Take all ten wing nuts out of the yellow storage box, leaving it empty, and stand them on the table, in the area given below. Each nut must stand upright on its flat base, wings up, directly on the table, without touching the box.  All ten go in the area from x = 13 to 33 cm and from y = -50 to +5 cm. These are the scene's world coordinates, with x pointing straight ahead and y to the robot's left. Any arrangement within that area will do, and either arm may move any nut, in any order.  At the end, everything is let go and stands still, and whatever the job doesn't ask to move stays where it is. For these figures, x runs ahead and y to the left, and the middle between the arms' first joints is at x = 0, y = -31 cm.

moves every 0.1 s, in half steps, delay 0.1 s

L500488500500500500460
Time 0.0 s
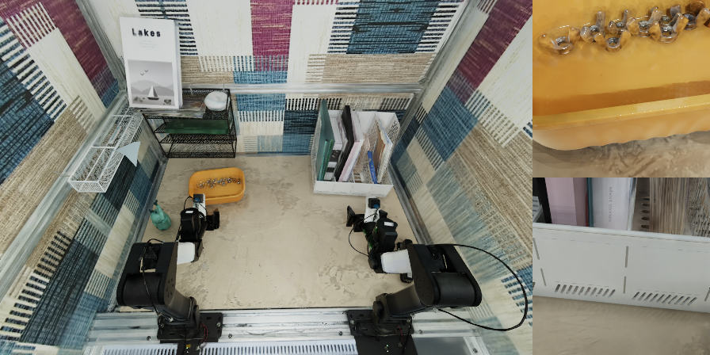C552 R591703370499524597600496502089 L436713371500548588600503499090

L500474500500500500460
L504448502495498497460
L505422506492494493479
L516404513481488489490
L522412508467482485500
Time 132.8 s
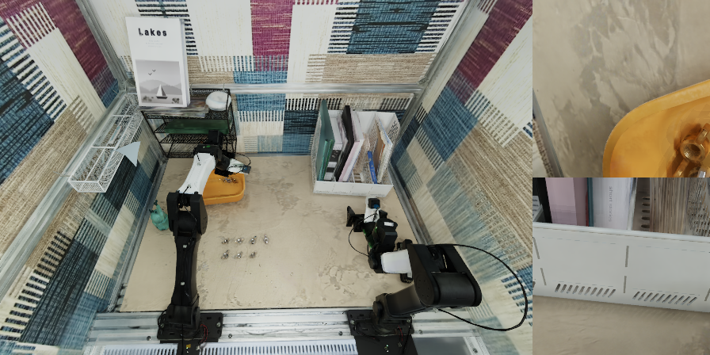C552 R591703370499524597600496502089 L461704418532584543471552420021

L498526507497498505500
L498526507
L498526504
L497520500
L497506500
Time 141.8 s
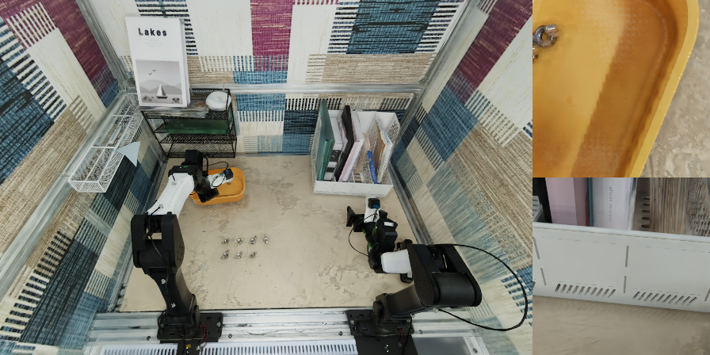C552 R591703370499524597600496502089 L444699381519591537549524416004

L465480451503442487496
L465486451503442487496
L465490454503442487496
L466496455501442489496
L469500456501442489496
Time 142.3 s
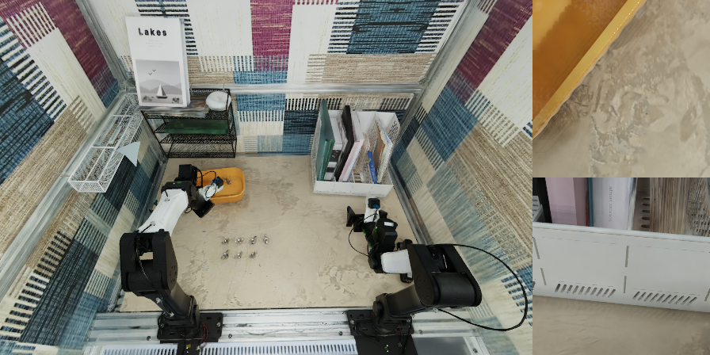C552 R591703370499524597600496502089 L439703366513593535575514435004

L470508457500444490496
L473514457500444490496
L473522460498448494496
L475526463496452495496
L478518476497462497496
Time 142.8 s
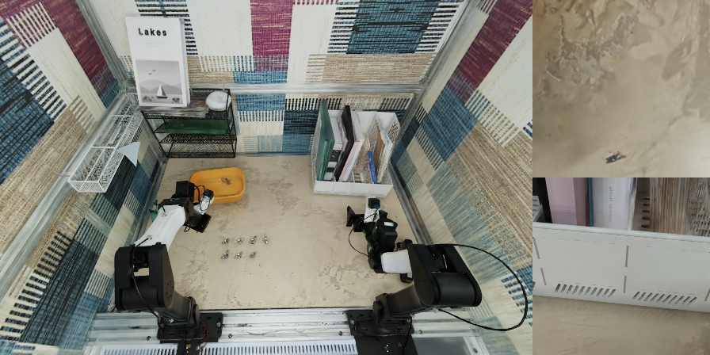C552 R591703370499524597600496502089 L435712352508596528592504461004

L481516487497472500496
L485512497498482501496
L486512499500488503496
L486516499497490503497
L488512502497492503496
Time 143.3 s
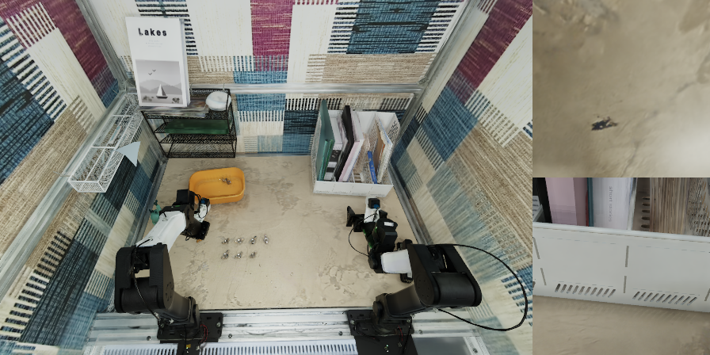C552 R591703370499524597600496502089 L434718346506597522596500472004

L489512506497494503496
L491510508498494504496
L491512505497494503496
L491512505497496503496
L493512503497496503496
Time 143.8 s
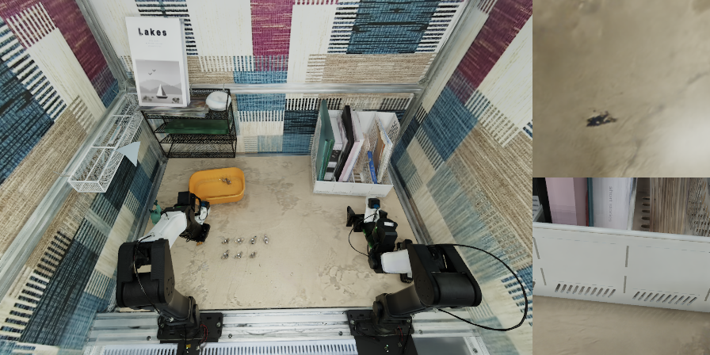C552 R591703370499524597600496502089 L434722345506598518596499474004

L492510506497496503496
L492506506
L492500509
L492498509
L492498509
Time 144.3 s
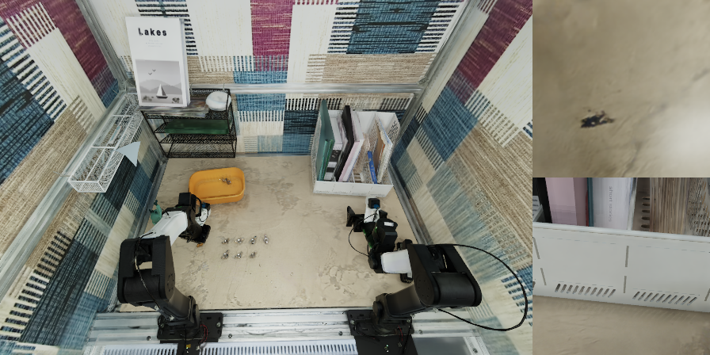C552 R591703370499524597600496502089 L434723344506599516596498474004

L492498509
L492498509
L493498511
L495498509
L495498509
L495498507
L497498505
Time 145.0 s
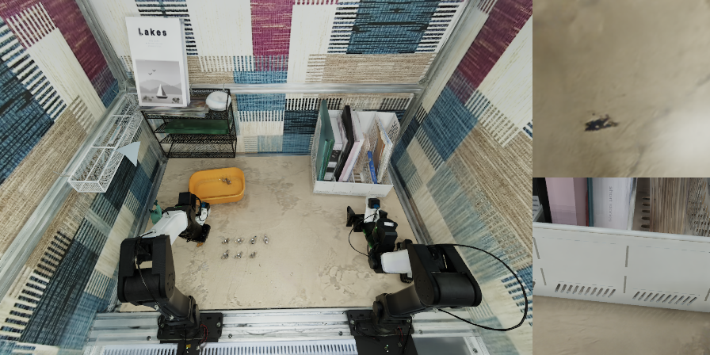C552 R591703370499524597600496502089 L433723345506599516597499475004

L497498503
L497498503
L497498503500500500519
L497496503500500500519
L500482503500500500514
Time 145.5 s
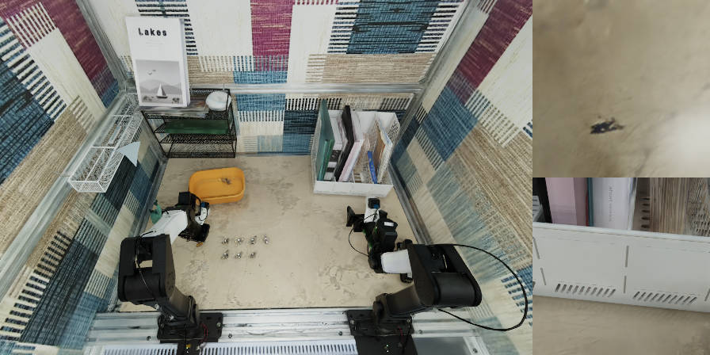C552 R591703370499524597600496502089 L433724345505599516597499476014

L504464505
L503436510504498499500
L504416512503496497500
L508402529505482496500
L511400542506468495500
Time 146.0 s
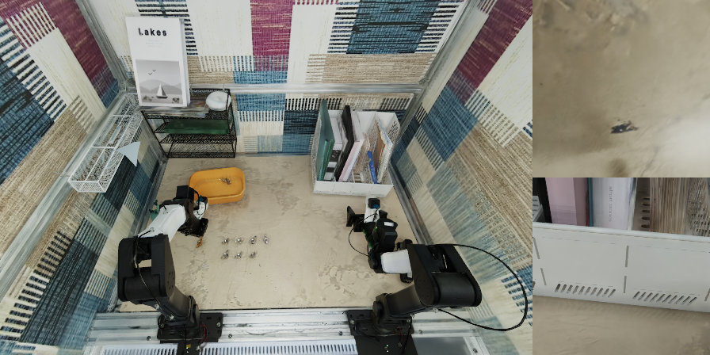C552 R591703370499524597600496502089 L432716349504598517598500478021

L514418553507458492500
L519442552502452490500
L520466553498450488500
L521476558500448487500
L522476565504448486500
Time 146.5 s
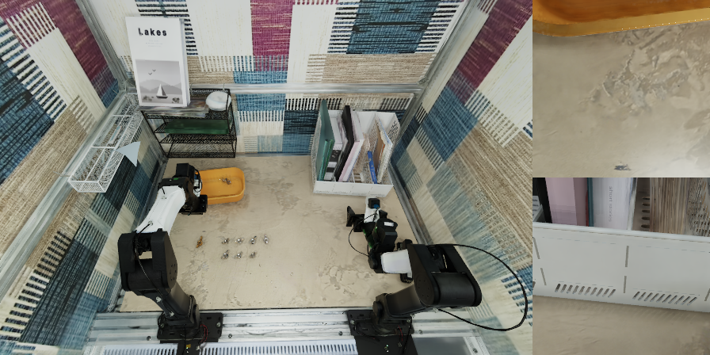C552 R591703370499524597600496502089 L433702364502597526600497503021

L523476569507446487500
L525478572509446485500
L528482573509448485500
L529486571510448484500
L528488570510448484500
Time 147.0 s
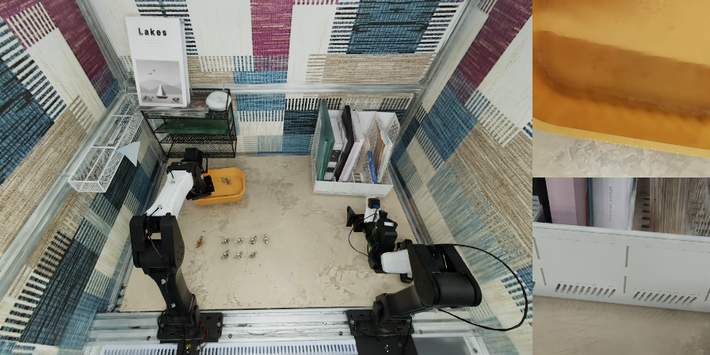C552 R591703370499524597600496502089 L437698381500595532593488534021

L530490569512448483500
L532490572512448483500
L534490570513448481500
L535492572515450480500
L536494566514450479500
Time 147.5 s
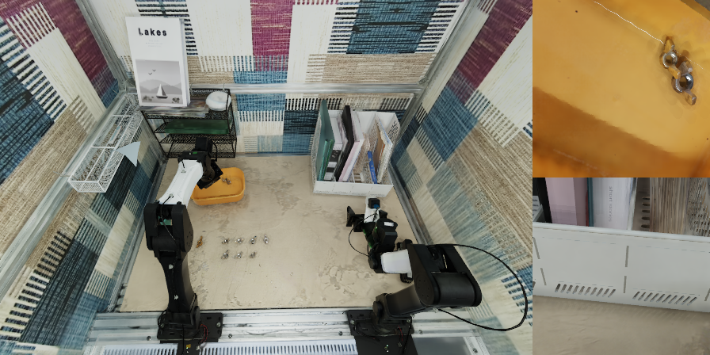C552 R591703370499524597600496502089 L443696396499592539577476559021

L537494568514450479500
L539498567515450477500
L540502563515452477500
L542514558511452476500
L543518560511452476500
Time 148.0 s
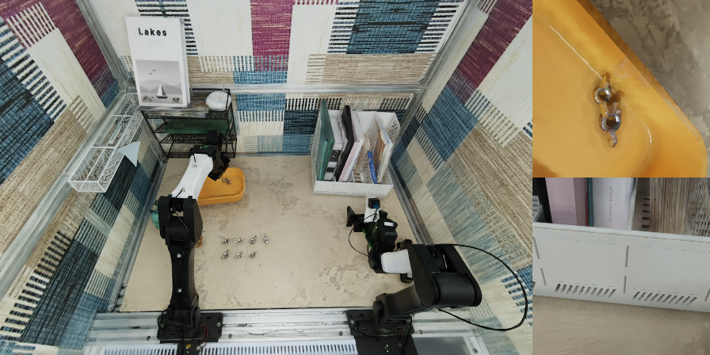C552 R591703370499524597600496502089 L449697410498589546552462576021

L532516543509464482500
L526526525503474487500
L518528516501482492500
L515528519501486494500
L517530515499488496500
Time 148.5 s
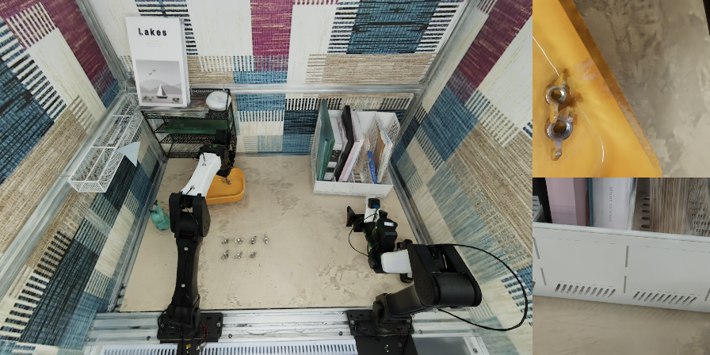C552 R591703370499524597600496502089 L454702417497588548532455583021

L517520512500492497500
L515516506
L513514503500498500500
L510516502498500501500
L510524500
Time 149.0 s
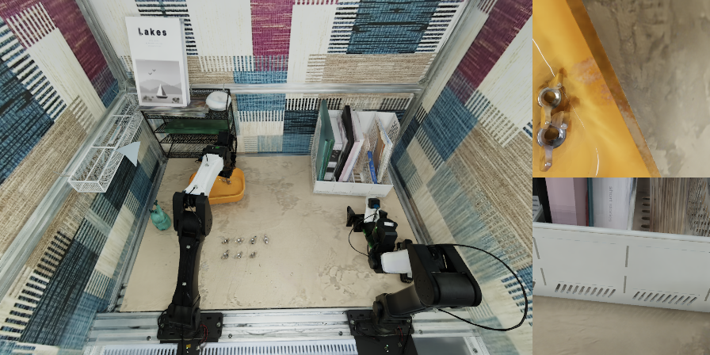C552 R591703370499524597600496502089 L455705419497588547527455585021

L510528500495502504500
L510524500
L510518500
L510510500
L510506500
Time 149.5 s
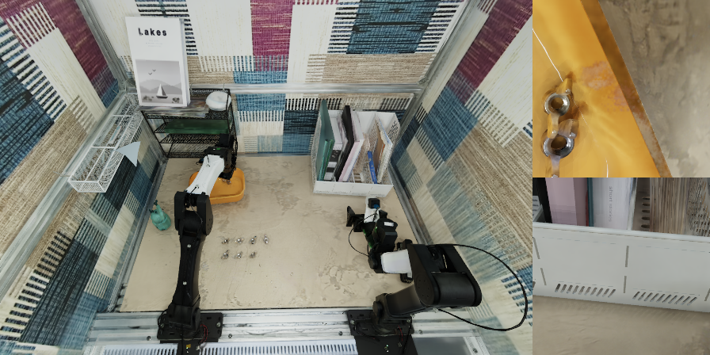C552 R591703370499524597600496502089 L454709419496589546527457586021

L510506500
L510506500
L506506498
L502506499
L497506500
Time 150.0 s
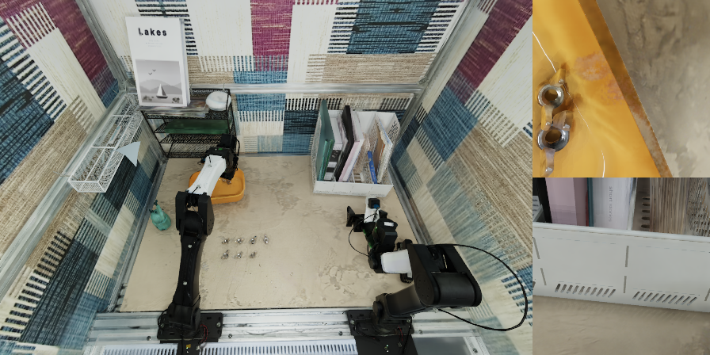C552 R591703370499524597600496502089 L456709419496589546528457586021

L497504500
hold
hold
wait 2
L497504497497506505500
L498510494493512511500
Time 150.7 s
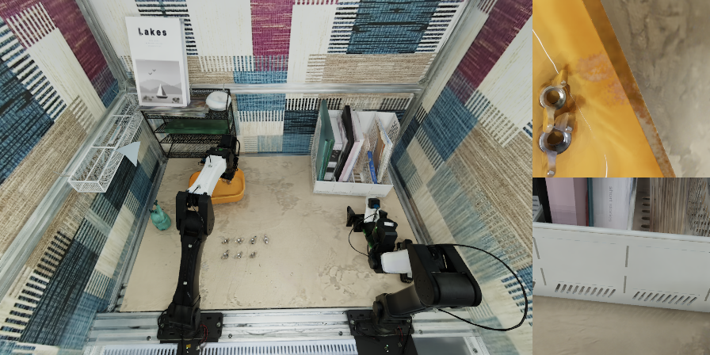C552 R591703370499524597600496502089 L456710419496589546529457586021

L497512493493516513500
L497514490490518516500
L498512488491522518500
L498510488491520518500
L500512487491522518500
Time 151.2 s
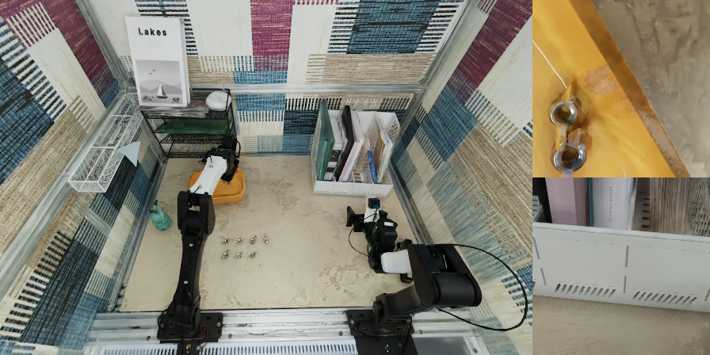C552 R591703370499524597600496502089 L455713418493590543540463584021

L500514487489522519500
L500516487489522519500
L500516487489522519500
L500514487489522519500
L501510489489520519500
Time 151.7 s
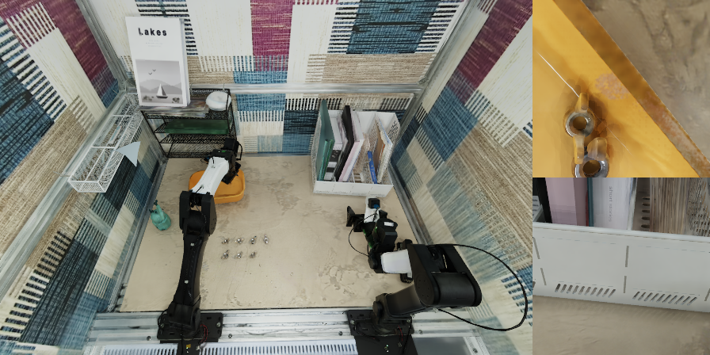C552 R591703370499524597600496502089 L454716417488591539554472580021

L501506492493514513500
L502502493495508509500
L499496493497504505500
L501496494
L502496496
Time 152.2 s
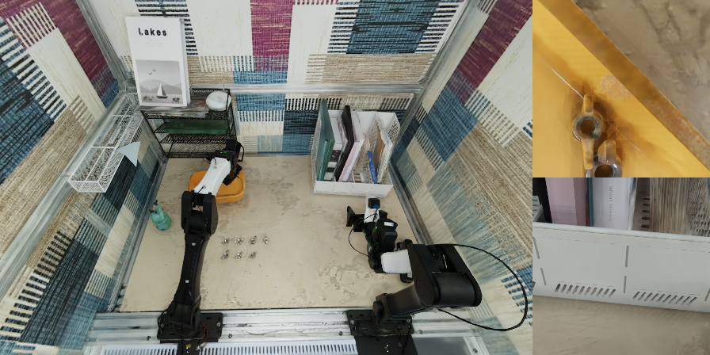C552 R591703370499524597600496502089 L454718416485592537561479577021

L502494496
L503496497
L502496499
hold
hold
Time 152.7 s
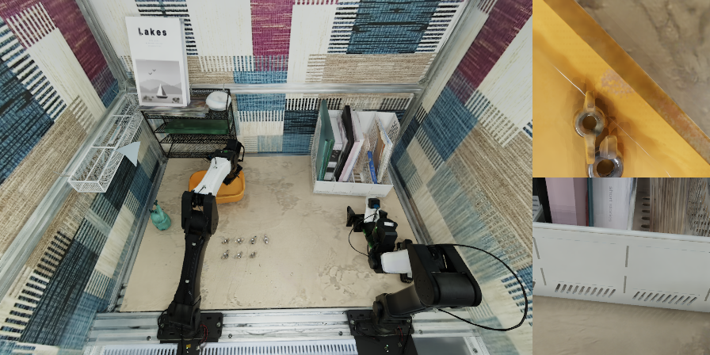C552 R591703370499524597600496502089 L455717415485592537561480576021

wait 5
L500506500
L500512500
L502516499497500500500
L500522497
L499526496
L500520497497500500500
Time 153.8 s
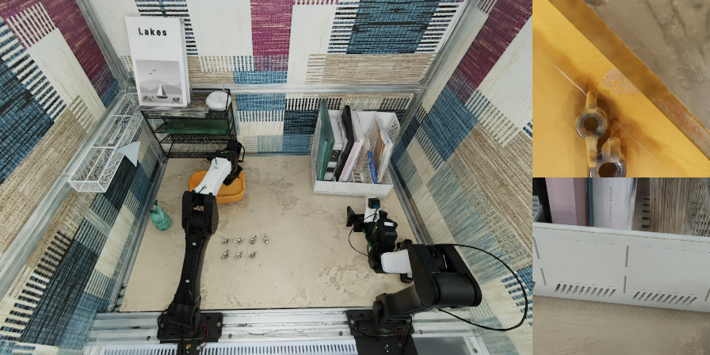C552 R591703370499524597600496502089 L454718415484592536561481577021

L500522497497500500500
L500522497496500501500
L500522497
L500516497
L500506500
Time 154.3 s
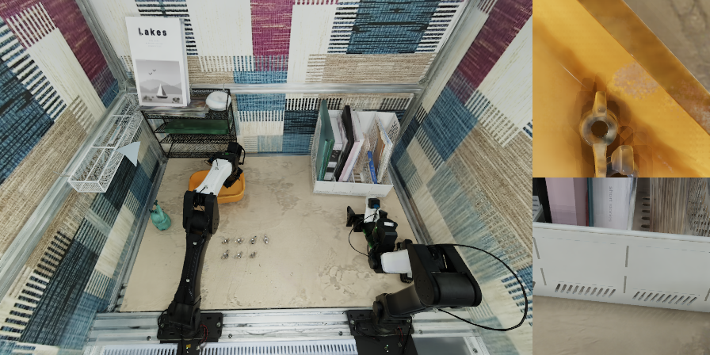C552 R591703370499524597600496502089 L454722414484593533561483577021

hold
hold
L500500500500500500478
L500500500500500500478
L500500500500500500493
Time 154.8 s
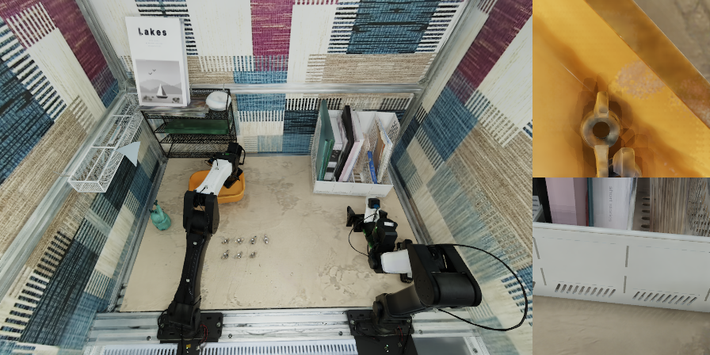C552 R591703370499524597600496502089 L454723414484593533561483577005

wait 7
L501486502503500497496
L501472504506500498496
L501442504512500496496
L501412504517500496496
L503370500526496491496
L503330497535492489496
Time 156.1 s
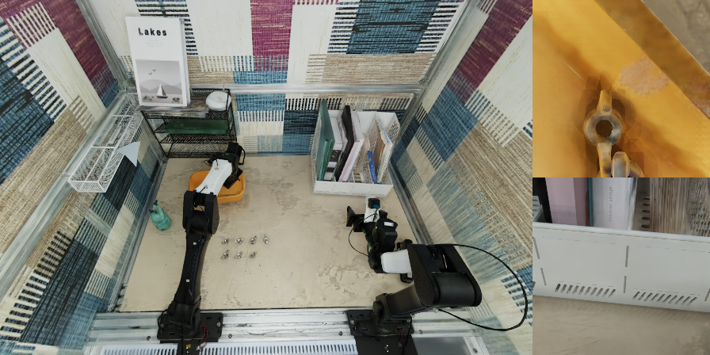C552 R591703370499524597600496502089 L454721414484593534561483577004

L504348502532492489496
L514356479530490489496
L520380448522490490496
L521406421512490490496
L521410418514488491496
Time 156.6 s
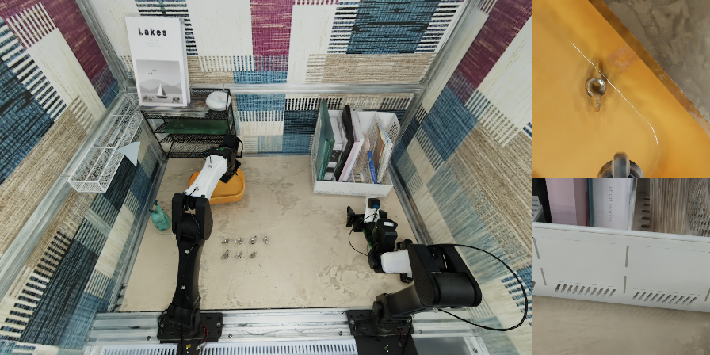C552 R591703370499524597600496502089 L456702408486590542558473577004

L514418437517488492496
L506436434515488493496
L502450429512486493496
L501456432511488494496
L503456431511488494496
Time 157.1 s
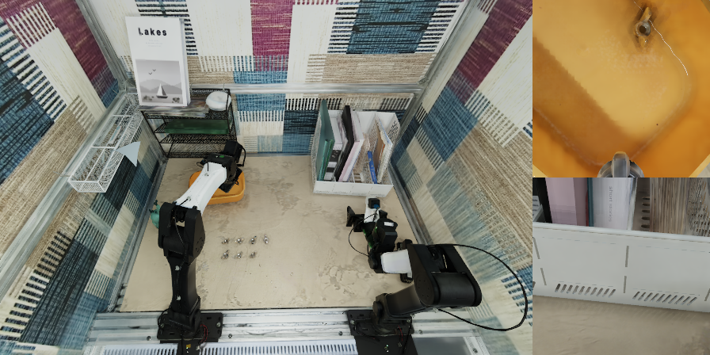C552 R591703370499524597600496502089 L458695391486590542554472579004

L500460428512488493496
L496466426511488494496
L494472423511488494496
L494476425511488494496
L492482424511488494496
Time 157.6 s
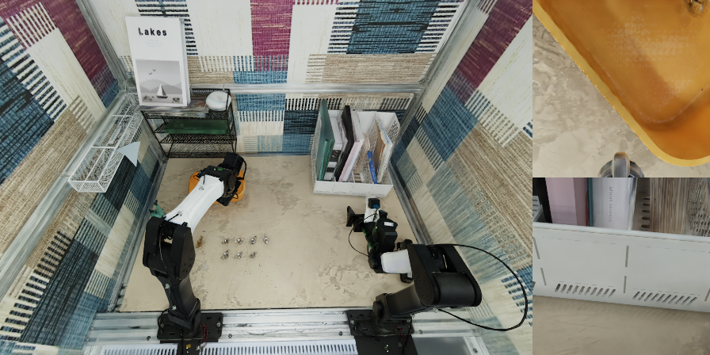C552 R591703370499524597600496502089 L459694376485590540551472582004

L490488424511488494496
L487492423511488494496
L487496423509488495496
L486504426507488497496
L485512427506488495496
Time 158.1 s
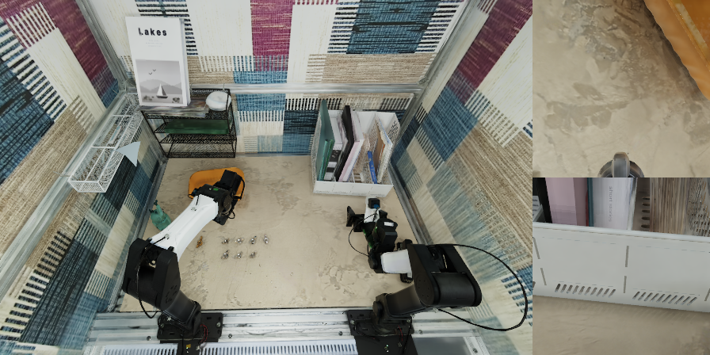C552 R591703370499524597600496502089 L457697359484591539547472584004

L482520427505486496496
L479528430503486497496
L480532434502488499496
L480536437500488500496
L479542440495488504496
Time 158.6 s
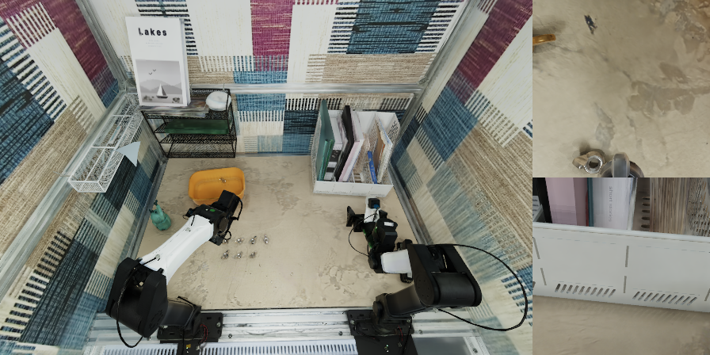C552 R591703370499524597600496502089 L453705343482592534543477587004

L480544444494490505496
L480544450494492505496
L482538458492494506496
L485532469492494506496
L488526476492496506496
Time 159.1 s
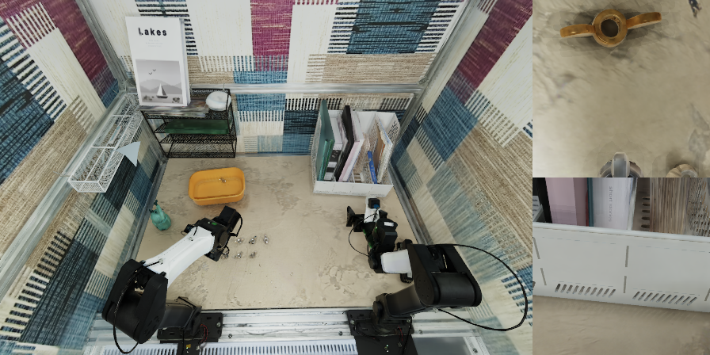C552 R591703370499524597600496502089 L450715333477594525542486590004

L487528477491496508496
L488522479492496506496
L489518483494496505496
L490514485494498505496
L489518483494498505496
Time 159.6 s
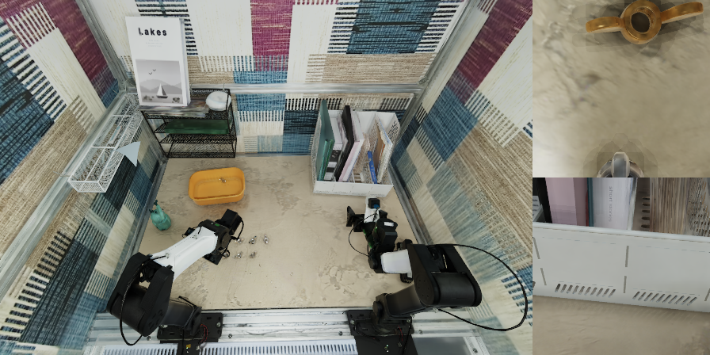C552 R591703370499524597600496502089 L449720330474594520542492591004

L488518482492498506496
L488518482492498506496
L490516485492498506496
L491510486495498504496
L491506486
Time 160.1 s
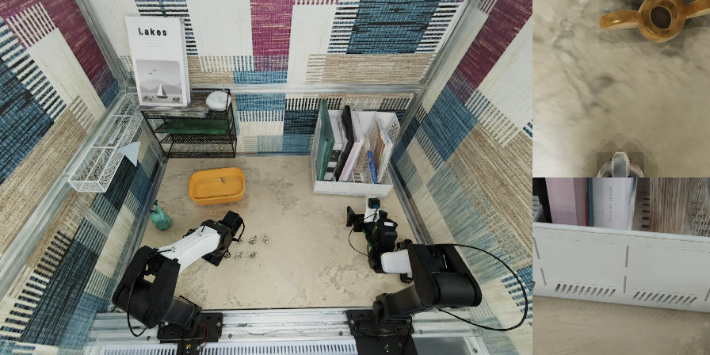C552 R591703370499524597600496502089 L449723329471595515542498591004

L491500489
L493500488
L493500488
L491500489
L492498491
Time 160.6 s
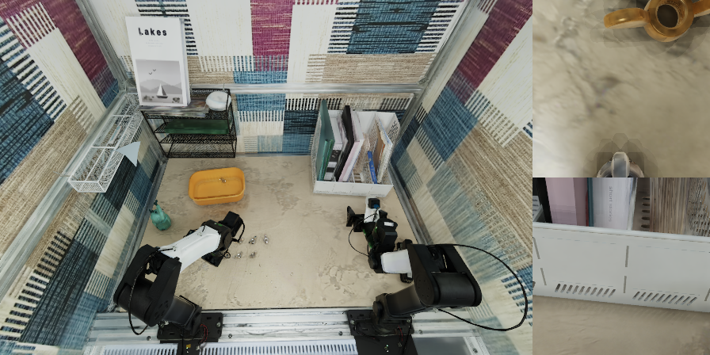C552 R591703370499524597600496502089 L448724329471595515542499591004

L495496494
L496496495
L497496497
hold
hold
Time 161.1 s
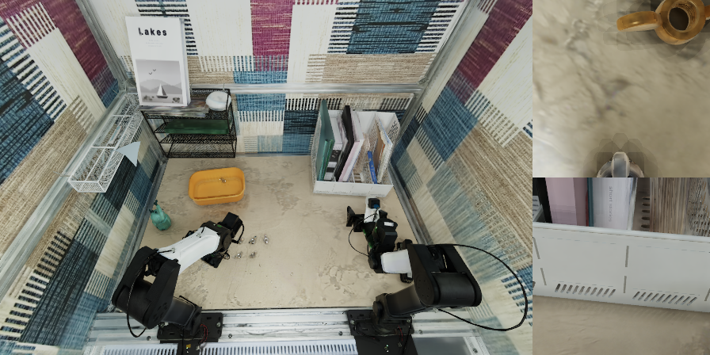C552 R591703370499524597600496502089 L448724328470594515541499591004

hold
hold
hold
hold
hold
L501500502500500500518
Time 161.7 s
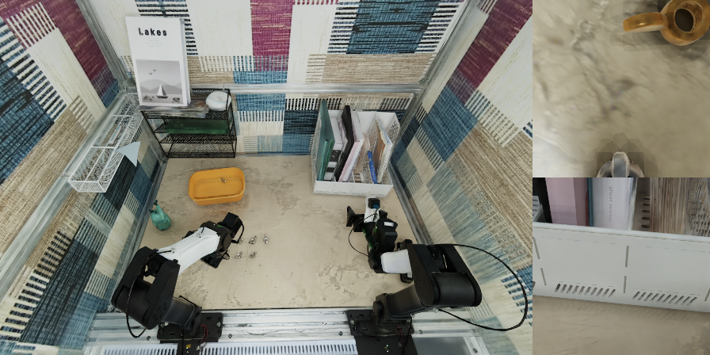C552 R591703370499524597600496502089 L448723327470594514541499591004

L501498502500500500518
L501484502500500500514
L501470502
L504440512
L510418522
